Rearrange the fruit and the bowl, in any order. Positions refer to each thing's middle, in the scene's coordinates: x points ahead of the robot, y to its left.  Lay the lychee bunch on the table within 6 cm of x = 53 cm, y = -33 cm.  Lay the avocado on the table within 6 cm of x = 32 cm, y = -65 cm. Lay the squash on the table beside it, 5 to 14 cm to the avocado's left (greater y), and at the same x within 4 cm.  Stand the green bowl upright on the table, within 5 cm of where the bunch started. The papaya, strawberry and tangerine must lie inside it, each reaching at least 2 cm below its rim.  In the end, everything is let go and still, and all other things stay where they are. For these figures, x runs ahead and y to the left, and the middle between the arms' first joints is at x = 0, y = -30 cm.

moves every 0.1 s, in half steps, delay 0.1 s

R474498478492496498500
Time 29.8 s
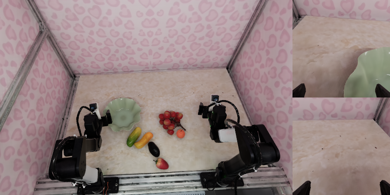C555 R591713387510535593599493492093 L432716375492539592599495511094

R446498456485492498500
R413492427471486495500
R398494408461484494500
R399510394450486492500
R404518391443490489500
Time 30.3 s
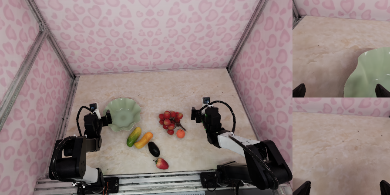C555 R574709377498544590599491506093 L432716375492539592599495511094

R408522386441492486493
R413522382439494482493
R420516383440494481492
R423514383443496482500
R424516382444496479493
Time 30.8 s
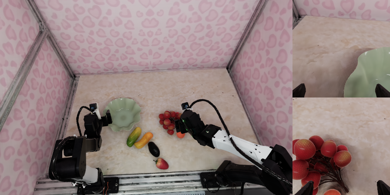C555 R547708357486570570596492528084 L432716375492539592599495511094

R424514382445494478495
R421508384447492480494
R416504383446490482500
R416506383442488483500
R418508384439484482500
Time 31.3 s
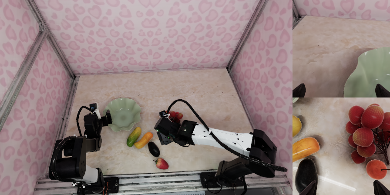C555 R524708337485589543590495542075 L432716375492539592599495511094

R443524404451490484500
R464538418466494484500
R495534444480500487500
R506518468488502489500
R510500486494504494500
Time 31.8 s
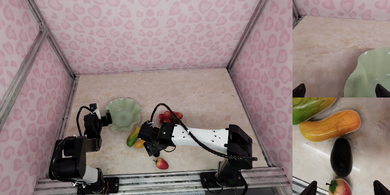C555 R511713322488597521587501550075 L432716375492539592599495511094

R511498491496504493500
R510498494496502493500
R510498494497502495500
R508500495
R508502495
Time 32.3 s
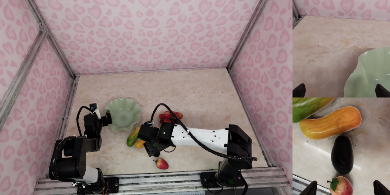C555 R511713322489598519587501549075 L432716375492539592599495511094

R505502497
hold
hold
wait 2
R489532502
R483564504
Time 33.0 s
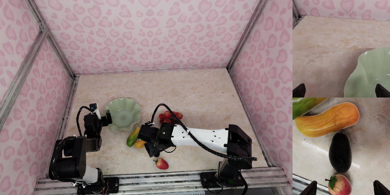C555 R512713321490598518588500548075 L432716375492539592599495511094

R479592508
R484608512
R485590514
R485568517502498506500
R488538515503498508500
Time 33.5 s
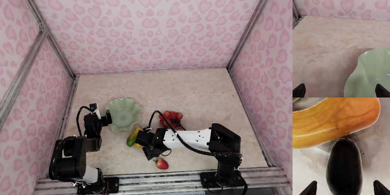C555 R509730322493598517587498549075 L432716375492539592599495511094

R493520512503498505500
R499510510
R505510508
R509510506
R509510506
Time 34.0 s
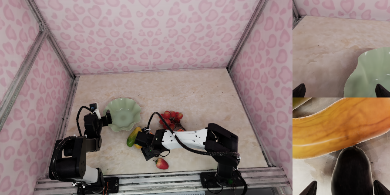C555 R507731322489598518587500549075 L432716375492539592599495511094

R509512506501500497495
R509510506501500497495
R506508506500500500491
R505504504500500500491
R504502502500500500491
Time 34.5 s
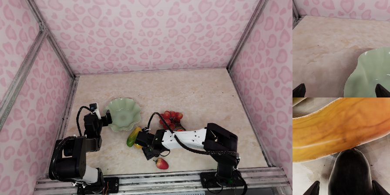C555 R508733323490598518587500550066 L432716375492540592599495511094

R503500501500500500491
R503500501500502500491
R503500501500502500491
R503500501500502500491
R501498502500500500491
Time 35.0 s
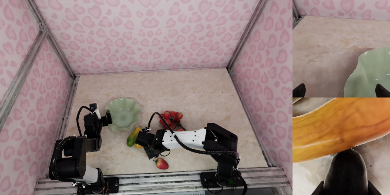C555 R508733323490598518587500550051 L432716375492540592599495511094

R501498502500500500491
R500498500500500500495
R500498500500500500495
R500498500500500500495
R502468499500500500506
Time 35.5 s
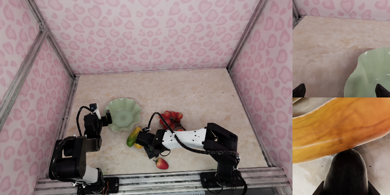C555 R508733323490598518587500549050 L432716375492540592599495511094

R500436500
R524400511500506500500 L514472496497500499500
R541368526502510503500 L530444491
R586386545503516505500 L577438479484498494500
R619420557501520502500 L610450472472494489500
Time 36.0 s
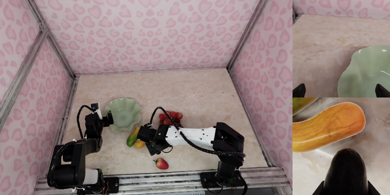C555 R512722326491598518589500546050 L436712373494541591599495508094

R645466559498518497500 L632492458455490486500
R652494555496516493500 L624530442445482488500
R643502553498510497500 L613544435442476492500
R634498557500508500500 L608540435446474494500
R629494560502506503500 L609534440451472494492
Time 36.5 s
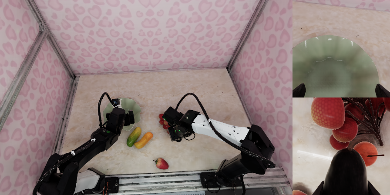C555 R545716341496598519596498527050 L473707366505562578599486505094

R624494563502504503500 L609528440454472494492
R622498564502504503500 L610524442454474494491
R620498565503502505500 L610520442455474496500
R620498565505502504500 L611518440455476496494
R621500567505500504500 L614520437455478496500
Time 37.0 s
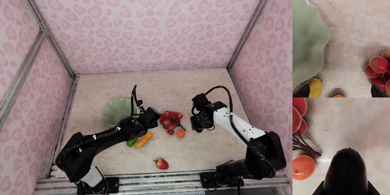C555 R572717353499598518599499513050 L501709357505579562597482514081

R615514569504502502500 L616522433454482494500
R612524575504502502500 L618524432452484495500
R578544569507500503500 L616522433450486496500
R550558560511496502500 L615522431447486496500
R515558542512492504500 L592522436455488500500
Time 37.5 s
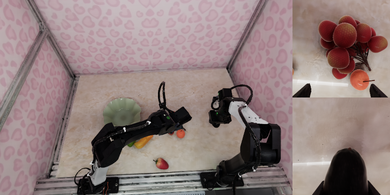C555 R597724362501599516600499502050 L533711349511590541594478524079

R499558529509492504500 L571522440463490505500
R494534520509494504500 L526520452473492510500
R497514521508496502500 L495516466483494514500
R496502519508498502500 L472512478488496515500
R495500515507498503500 L474506486491496513500
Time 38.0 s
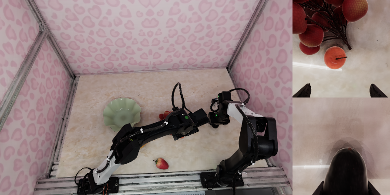C555 R598732365500598519600499505050 L548713341512595527593479530079

R494500509 L477504491492498510500
R494500506 L480504491494498509500
R495502503 L484506494495498508500
L488506496497498507500
L493504500
